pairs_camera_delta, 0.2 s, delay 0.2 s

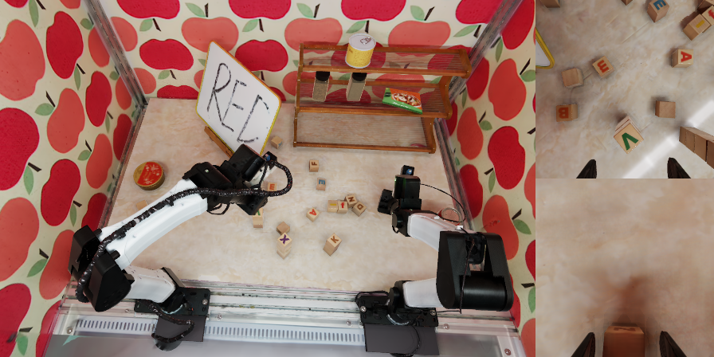R 392 64 1014, 22 -16 96, 95 24 -18, 48. L -32 46 862, 32 15 93, 74 58 -35, 48. Camera 955, -1 -51 -86

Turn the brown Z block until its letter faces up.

R: position x=-1 y=-5 z=-10 rotation rx=-17.6 ry=-5.2 rz=+4.9 grip=+1 | L: position x=+0 y=+0 z=+0 grip=-1
